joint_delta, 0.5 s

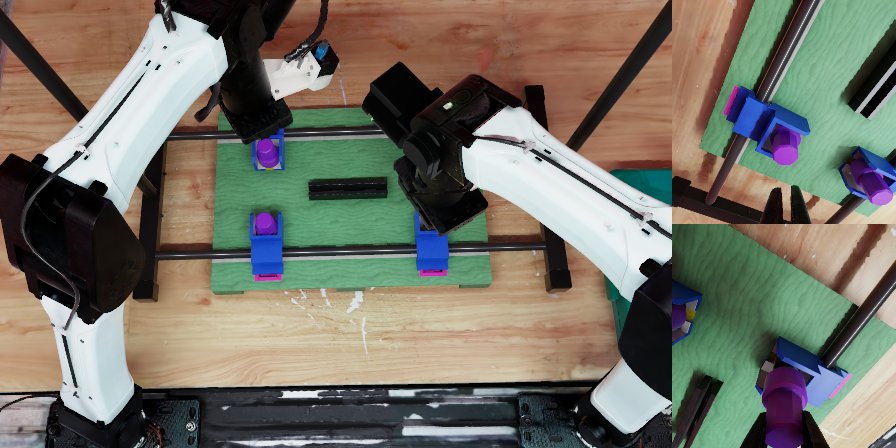R joints 40 103 83 -71 2 100, 260 -101 107, 2 -4 -100, -87 -50 0, 22. L joints -27 121 113 -81 0 34, 368 120 131, 2 -3 -100, -87 -49 -1, 3. Camera -7 3 846, 32 3 -95, -1 -100 -3

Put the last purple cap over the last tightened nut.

R501506471535502500488 L500500500500500500501
